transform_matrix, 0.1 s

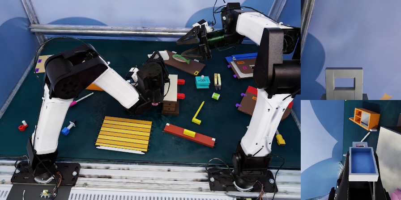R 376 -123 228, 8 92 -37, 6 -38 -92, 53. L 381 -37 181, 100 -5 7, -4 38 93, 34. Camera -296 -34 686, 67 3 -74, 4 -100 0
right matrix: 0.995 0.060 0.084 0.376 -0.055 -0.380 0.923 -0.123 0.087 -0.923 -0.375 0.228; gripper: 0.053
left matrix: 0.071 -0.044 0.996 0.381 0.926 0.375 -0.050 -0.037 -0.372 0.926 0.067 0.181; gripper: 0.034

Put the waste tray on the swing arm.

right matrix: 0.995 0.049 0.083 0.375 -0.058 -0.385 0.921 -0.123 0.077 -0.922 -0.380 0.225; gripper: 0.054
left matrix: 0.074 -0.048 0.996 0.382 0.925 0.377 -0.051 -0.037 -0.373 0.925 0.072 0.186; gripper: 0.000
